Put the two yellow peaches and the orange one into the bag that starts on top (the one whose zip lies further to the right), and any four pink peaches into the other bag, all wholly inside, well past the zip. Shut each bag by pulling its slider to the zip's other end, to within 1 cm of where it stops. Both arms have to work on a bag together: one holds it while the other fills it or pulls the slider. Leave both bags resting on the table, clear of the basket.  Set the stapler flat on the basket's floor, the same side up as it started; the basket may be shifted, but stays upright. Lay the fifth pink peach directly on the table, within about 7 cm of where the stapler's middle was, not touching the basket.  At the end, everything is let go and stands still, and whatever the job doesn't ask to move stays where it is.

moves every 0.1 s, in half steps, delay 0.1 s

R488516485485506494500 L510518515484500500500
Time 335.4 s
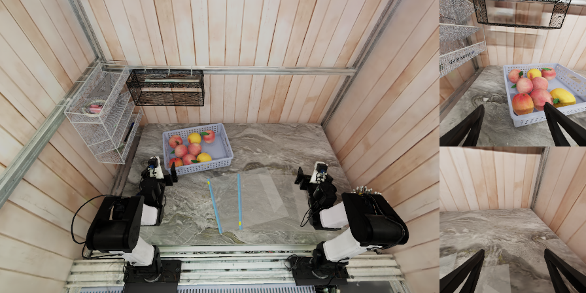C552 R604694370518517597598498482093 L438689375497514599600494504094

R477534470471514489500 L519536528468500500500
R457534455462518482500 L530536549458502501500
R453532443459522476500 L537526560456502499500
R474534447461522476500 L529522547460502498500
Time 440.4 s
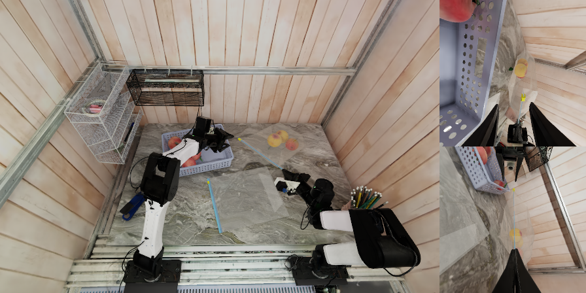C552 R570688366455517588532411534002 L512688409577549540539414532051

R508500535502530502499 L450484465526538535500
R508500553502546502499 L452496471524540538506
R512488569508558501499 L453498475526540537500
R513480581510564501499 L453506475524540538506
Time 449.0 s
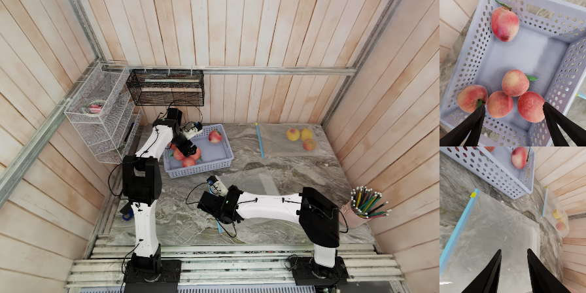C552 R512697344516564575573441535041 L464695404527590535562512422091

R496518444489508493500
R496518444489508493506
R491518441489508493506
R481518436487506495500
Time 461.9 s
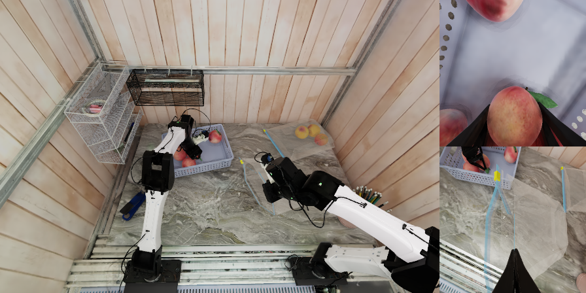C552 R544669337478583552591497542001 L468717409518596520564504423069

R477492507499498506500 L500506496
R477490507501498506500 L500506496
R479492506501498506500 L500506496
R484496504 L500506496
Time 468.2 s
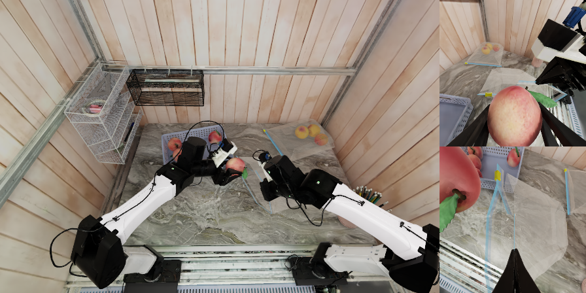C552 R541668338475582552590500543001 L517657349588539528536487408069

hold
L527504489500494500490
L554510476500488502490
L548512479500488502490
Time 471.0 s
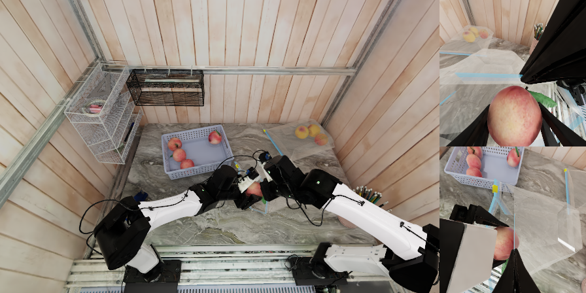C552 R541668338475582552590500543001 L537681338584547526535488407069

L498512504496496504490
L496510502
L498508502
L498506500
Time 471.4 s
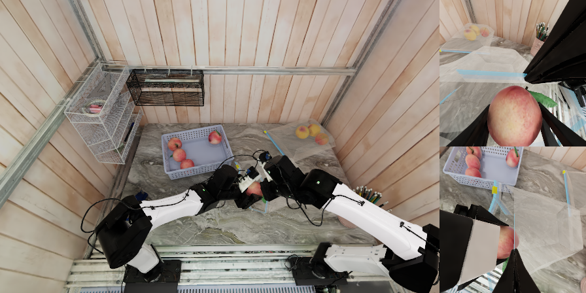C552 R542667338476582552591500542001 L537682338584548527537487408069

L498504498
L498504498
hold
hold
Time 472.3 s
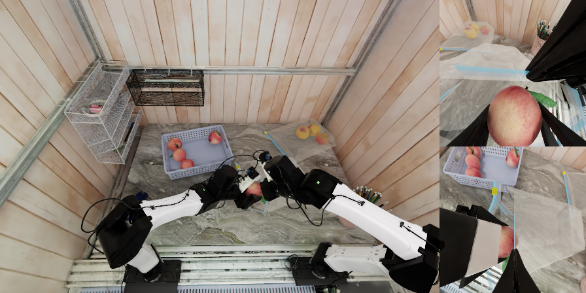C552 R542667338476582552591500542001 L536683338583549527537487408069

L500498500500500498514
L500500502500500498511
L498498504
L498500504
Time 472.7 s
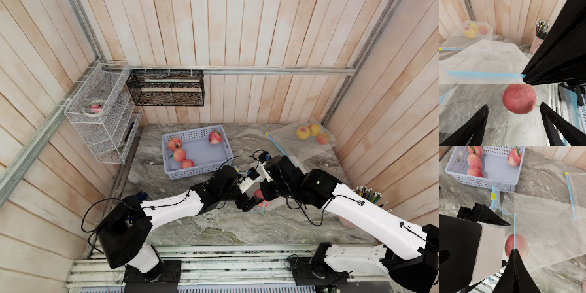C552 R541668337475582551590501543001 L537683337583549526536487408082

L498500504
L473492489498502502500
L447484474495506507500
L431480461491508509500
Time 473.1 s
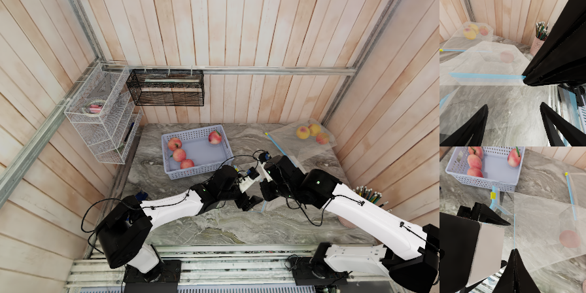C552 R541668338475582551590501543001 L535681337583549526537487408082

L412464470493512509500
L405456478495516507500
L405466499495516511500
L416470507497516510500
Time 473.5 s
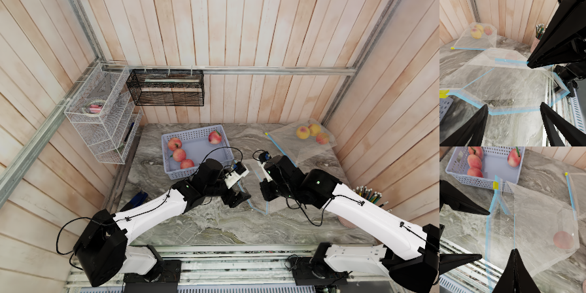C552 R541668338475582551590501543001 L520674339582551526538486408082

L433470512499518510500
L442480519504522518500
L449490530505522526500
L454502539506524532500
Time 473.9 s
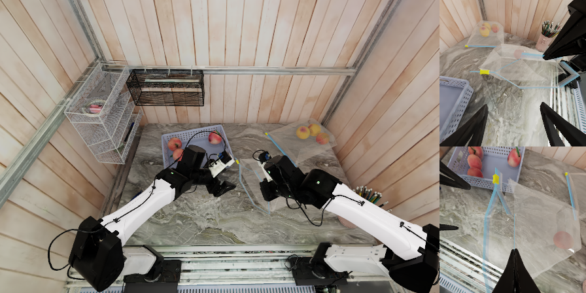C552 R541668338475582551590501543001 L509669348579555526537492407082

L468514516501520526500
L466516516501520526500
L464514522501520528500
L459506547506518532500
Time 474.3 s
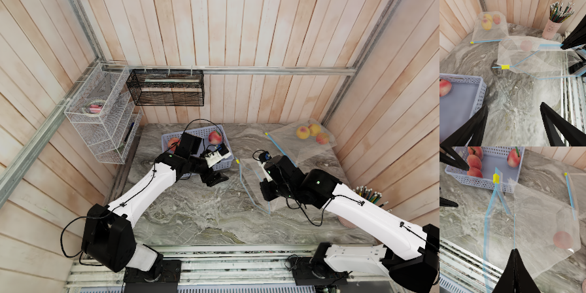C552 R541667338475582552590501543001 L504670356572565524532500405082

L464506536505516526500
L459514529503516528500
L453518529503516530500
L447518544506516532500
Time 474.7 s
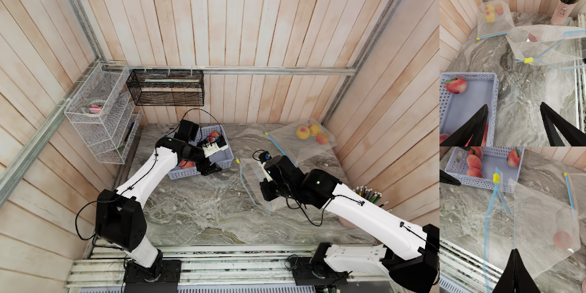C552 R541667338475582552590500543001 L498670367565572525527508404082

L457516529503514526500
L452524519503514528500
L445530516503516530500
L435534527506514532500
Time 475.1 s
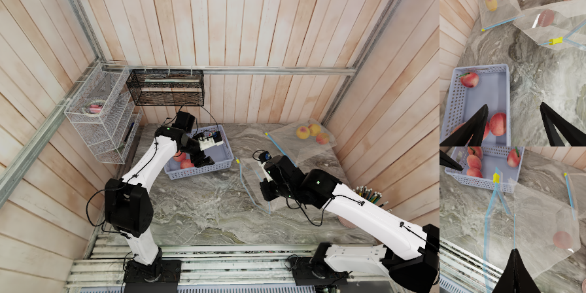C552 R541667338475582552590500543001 L490673375556579526522517404082

L446530520503512526500
L445532516501512528500
L444532518503514528500
L435532527504514532500
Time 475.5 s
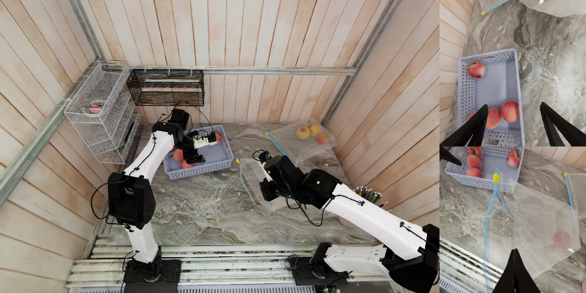C552 R541667338475582552590500543001 L481677382546584529516524404082

L446530518501512526500
L446532518501512528500
L444532518501514528500
L435534527504514532500
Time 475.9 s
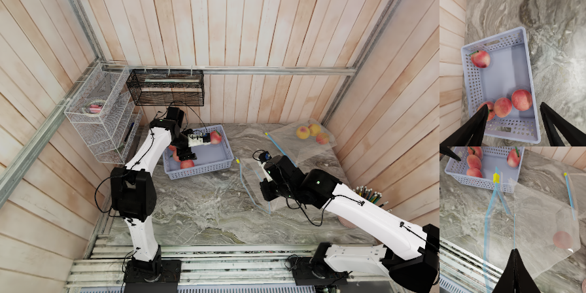C552 R541667338475582552590500543001 L472681388536588531509530405082

L446530518501512526500
L446532518501512526500
L444530522501512528500
L439530531503512530500
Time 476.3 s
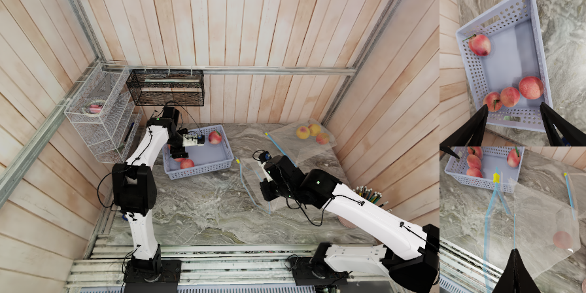C552 R541668338475582552590500543001 L462686394525591533502534406082

L447528526503510526500
L456526519500510520500
L467522514500508516500
L471520513499508512500
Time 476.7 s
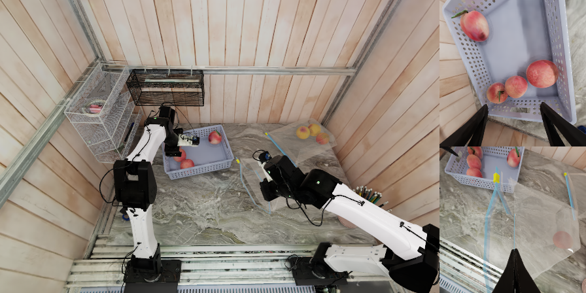C552 R541668338475582552590500543001 L454690399515592535496536407082

L477518509497506510500
L481516506497504508500
L486514504497504506500
L488514501497504506500
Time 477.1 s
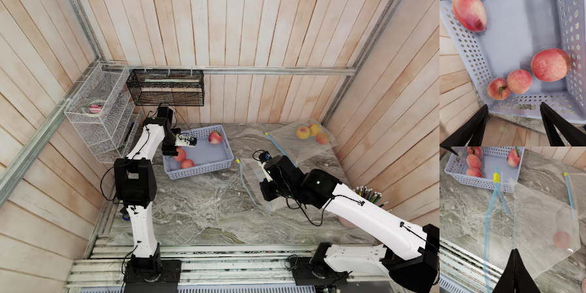C552 R541668338475582552590500543001 L450693401511593536494537407082

L488514501496504504500
L488514501494504505500
L490514501494504505500
L496510496494504503500
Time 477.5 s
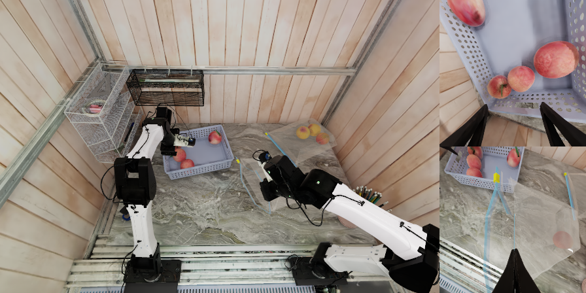C552 R541668338475582552590500543001 L447694403509593537493537407082

L501508492494504503500
L503506490494504501500
L505506489494502501500
L505506489494502501500
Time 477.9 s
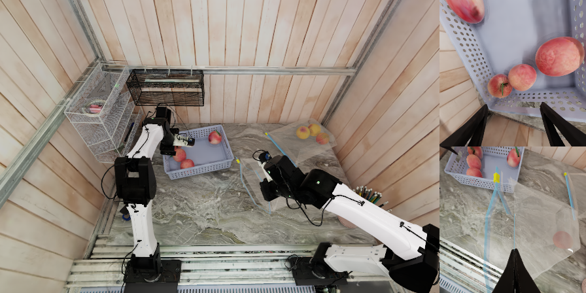C552 R541668338475582552590500543001 L447694403508593537492537408082

L505506489494502501500
L505506489494502499500
L505506491494502499500
L505504491
L505502493
L504500496
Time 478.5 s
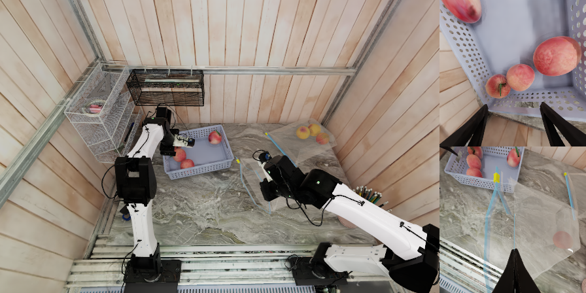C552 R541668338475582552590500543001 L447695402508594534491535407082

hold
hold
L504498502
hold
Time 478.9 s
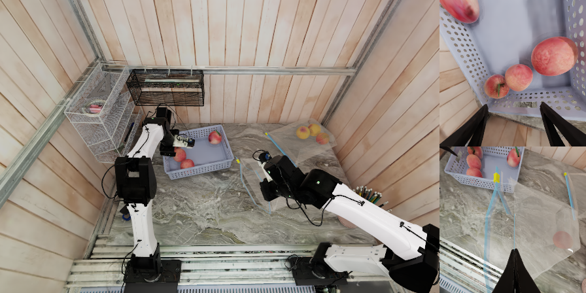C552 R541668338475582552590500543001 L447695401508594534491534406082

L505528506492504505507
L505558509485508510507
L505566508483508512500
L504574502481506510500
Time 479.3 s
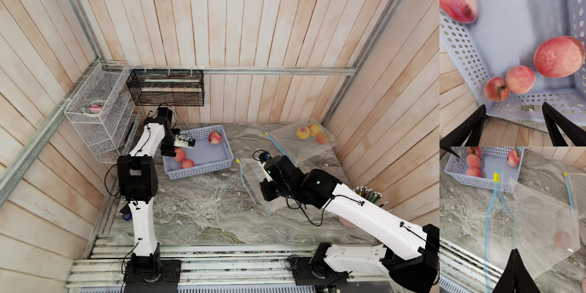C552 R541668338475582552590500543001 L448701404508595530489531406088

L504564502485502508500
L501544506491500505500
L499540506492500505500
L498534504492500505500
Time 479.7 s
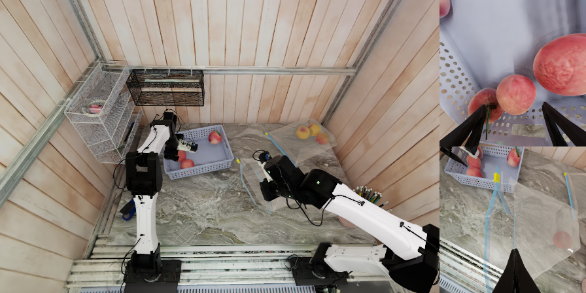C552 R541668338475582552590500543001 L448710404507597523487523404088

L499532506494500505500
L500530502492500505500
L500526498492500505500
L500522498494500505500
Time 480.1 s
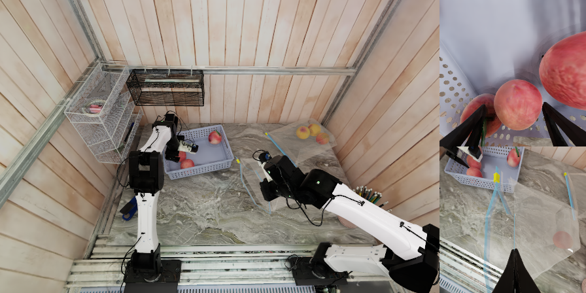C552 R541668338475582552590500543001 L449714406507598521487521403088

L500522498494500505500
L500522498494500505500
L500524500494500505500
L498520496494500505500
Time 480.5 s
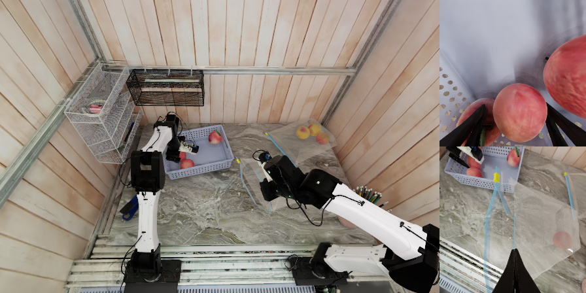C552 R541668338475582552590500543001 L449716407507598519486520403088

L496516496496498504495
L495510494496498504495
L495508494496498504491
L495508494496500504491
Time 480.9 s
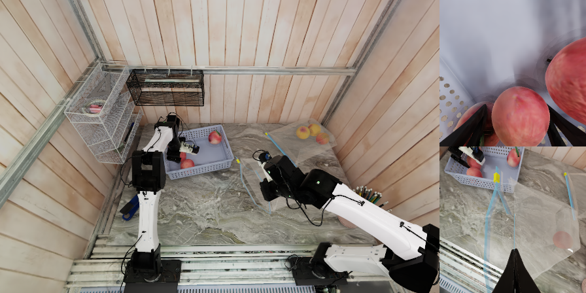C552 R541668338475582552590500543001 L449717407507598519486519403082

L495508494496500504491
L496508496498500504491
L498504498498500502491
L500502498500500502491
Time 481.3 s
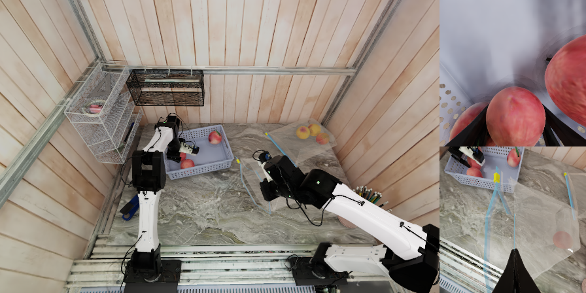C552 R541668338475582552590500543001 L449718406506598518486518403070

L500502498500500502491
L500502498500500500491
L500502498500500500491
L500502498500500500495
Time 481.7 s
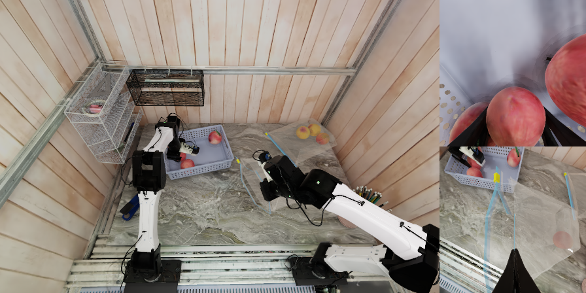C552 R541668338475582552590500543001 L449718406505598518486518403067

L500502498500500500495
L500500498500500500495
L500500498500500500506
hold
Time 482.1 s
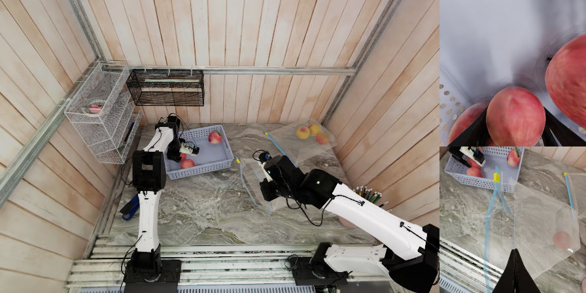C552 R541668338475582552590500543001 L449719406505598518486518403068

hold
L506452495513500494500
L511404493527498489500
L521370486519492476500
L530342495512486460500
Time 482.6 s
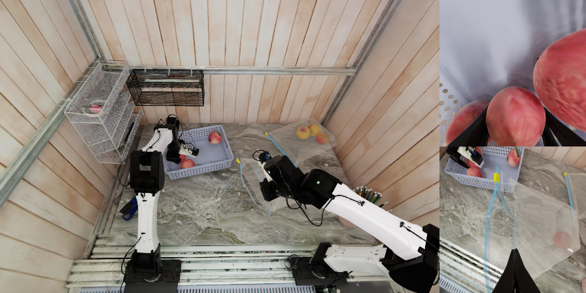C552 R541668338475582552590500543001 L449714402507598520486520403068

L556346494508482449500
L576364473502478443500
L585392450496480446500
L589404450494482450500
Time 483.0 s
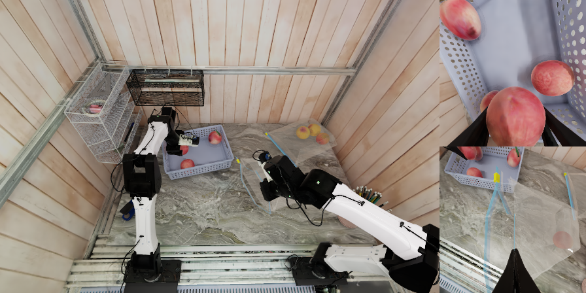C552 R541668338475582552590500543001 L457696401525594525500526403068

L591414452495484452500
L571432468498488462500
L567434468498488464500
L567428470502488464500
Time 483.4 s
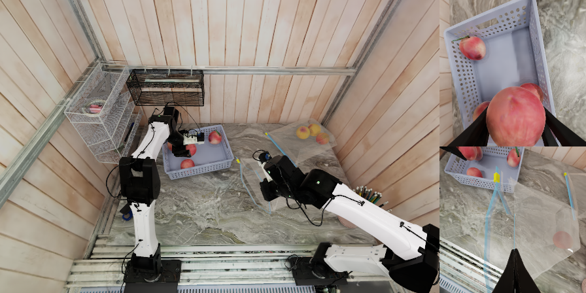C552 R541668338475582552590500543001 L468690394539590521509519402068

L577420465502486460500
L568422476506490465500
L570416478506490463500
L570418478506488461500
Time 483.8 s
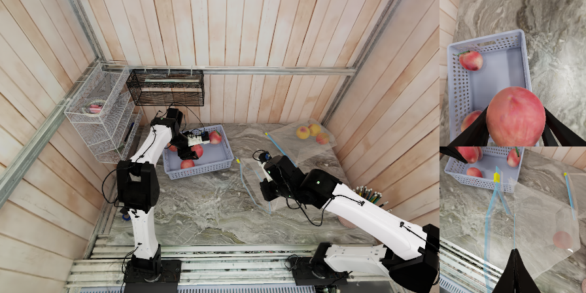C552 R541668338475582552590500543001 L477684388549585521517515403068

L575418469502488460500
L564424477504492465500
L566418479506492463500
L568418476506490461500
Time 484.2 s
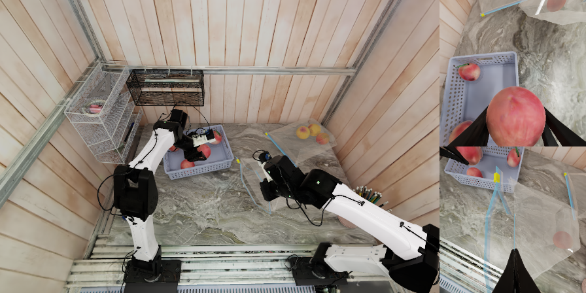C552 R541668338475582552590500543001 L486679382558578522523510403068

L575414467503488459500
L566418479506492465500
L564414477508490461500
L564414475505490459500
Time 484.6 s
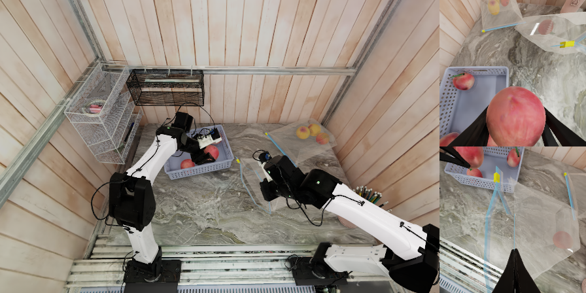C552 R541668338475582552590500543001 L495673376567571523528505404068

L568414462503488457500
L558416475508492463500
L555412470508492461500
L553412466507490459500
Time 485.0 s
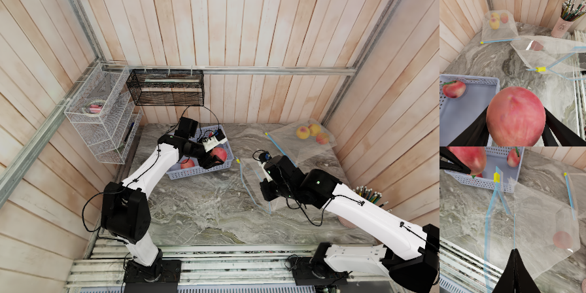C552 R541668338475582552590500543001 L503668369574562525534498406068

L559412453505488457500
L551416466508492463500
L547416467510494465500
L537424472510494467500
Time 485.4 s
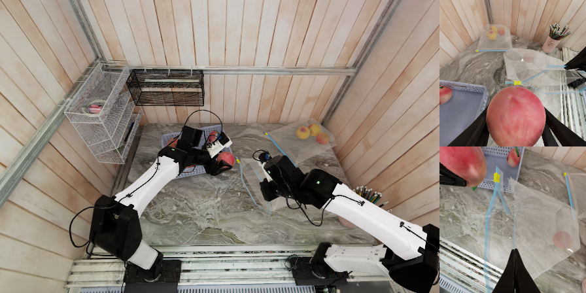C552 R541668338475582552590500543001 L510663361581553527537491408068

L534434464507494469500
L534434466509496471500
L528434479511494475500
L521436488511494477500
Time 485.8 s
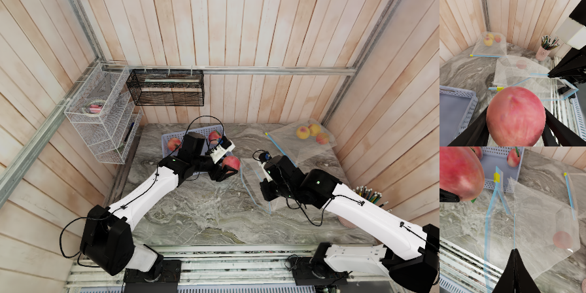C552 R541668338475582552590500543001 L514661353585546526537484408068

L514442498512494481500
L510450499512496485500
L508454497515498488500
L507460493515500490500
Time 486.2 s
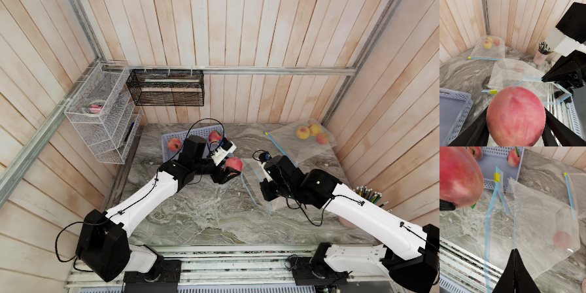C552 R541668338475582552590500543001 L516661351586543527538482409068

L507460491515502492500
L507460491513502492500
L505460493513502492500
L504462498513502492500
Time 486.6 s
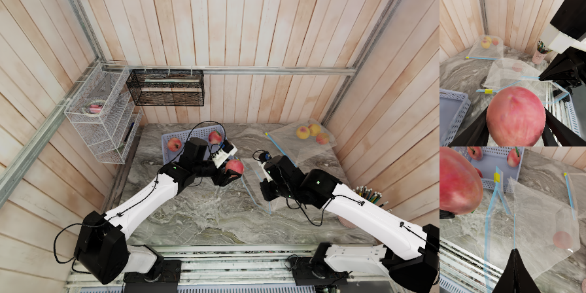C552 R541668338475582552590500543001 L517661349586543526537482409068

L502464500513500492500
L502464502513500492500
L502462502513500492500
L502458504513500492500
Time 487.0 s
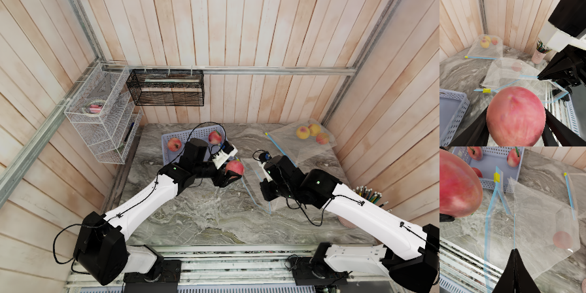C552 R541668338475582552590500543001 L517661349586544526537482409068

L502458504513500490500
L502460504513500492500
L505468506511500493500
L505478506508500495500
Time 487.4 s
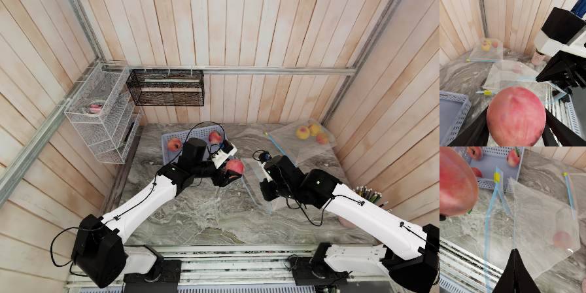C552 R541668338475582552590500543001 L517658348587541528536485408068

L503486506
L502490504
L500492502
L500494502
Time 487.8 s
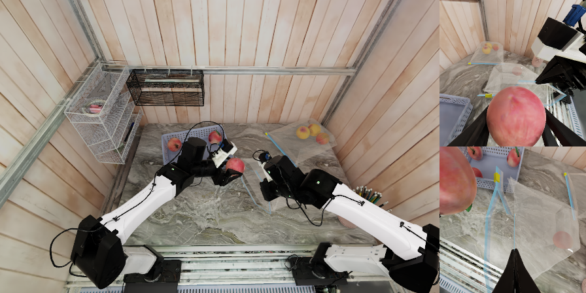C552 R541668338475582552590500543001 L517657349588539528536486408068

hold
hold
L527508489500496500500
L552516476502490502500
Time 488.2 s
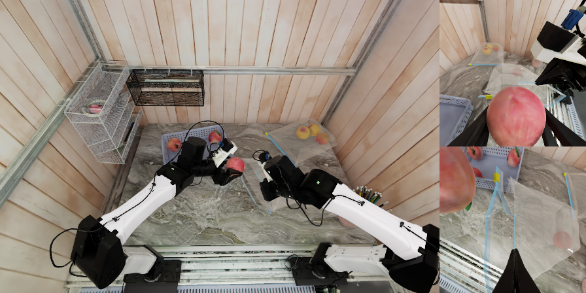C552 R541668338475582552590500543001 L518656349588539529536487408068

L563520469502488502500
L555546470500490500500
L542566477498492500500
L529568487498494500500
